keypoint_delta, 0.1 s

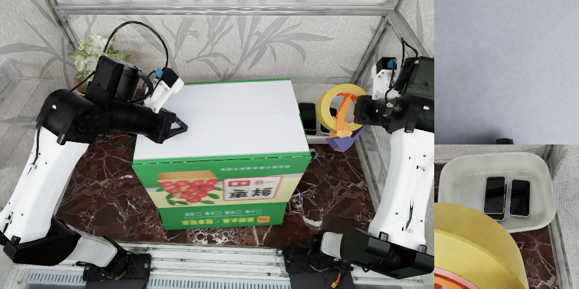R 360 512 445, 9 72 69, 99 -1 -12, 24. L -94 477 370, 67 67 33, 68 -36 -64, 0. Camera 878, -2 83 56, 100 3 0

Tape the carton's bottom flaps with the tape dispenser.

R496420496492437543460434556 L503516503497512474497513474
